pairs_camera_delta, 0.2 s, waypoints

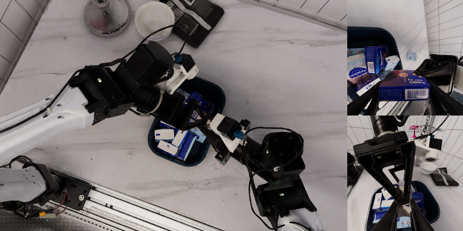R 71 17 591, -76 -52 39, 61 -78 13, 19. L 37 -2 600, 72 28 63, 57 29 -77, 86. Camera 751, 0 -22 -98

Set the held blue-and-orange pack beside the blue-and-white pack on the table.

R: position x=+3 y=+0 z=-1 rotation rx=-0.4 ry=+0.6 rz=-0.2 grip=-4 | L: position x=-31 y=-11 z=-25 rotation rx=-0.1 ry=-0.2 rz=+0.0 grip=+1
